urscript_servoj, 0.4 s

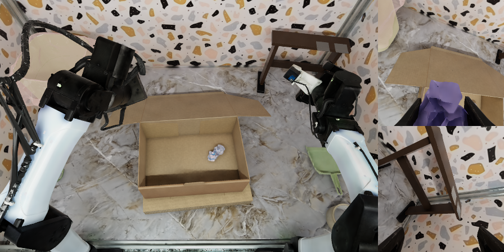R joints -9 92 68 5 1 -71, 497 -391 267, 94 -18 -29, 21 -36 91, 87. L joints -28 102 124 -76 -14 -42, 385 150 336, 63 -7 -78, 23 -94 27, 49. Camera -4 -1 850, 48 0 -87, 0 -100 0
servoj([-0.1529, 1.6020, 1.1900, 0.0937, 0.0176, -1.2397]) # right
rq_move(14) # right
servoj([-0.4956, 1.7730, 2.1728, -1.3342, -0.2397, -0.7291]) # left
rq_move(121) # left

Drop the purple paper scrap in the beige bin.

servoj([-0.1494, 1.8331, 1.2962, 0.4959, 0.2534, -1.5617]) # right
rq_move(12) # right
servoj([-0.1635, 1.8676, 2.3967, -1.1537, -0.1228, -0.5277]) # left
rq_move(134) # left
